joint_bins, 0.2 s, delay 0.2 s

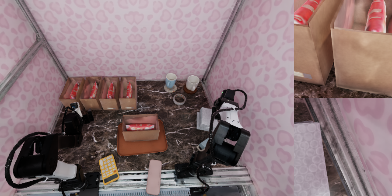R joints -34 82 58 -41 14 -14, 252 -527 130, 19 -43 -88, -43 -85 32, 0. L joints 2 85 19 46 -4 -2, 380 330 112, 93 10 -36, 11 -99 1, 94. Camera -137 -26 881, 61 -7 -79, -10 -100 1

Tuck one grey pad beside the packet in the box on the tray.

128 129 121 131 128 130 0 128 128 128 128 128 128 255
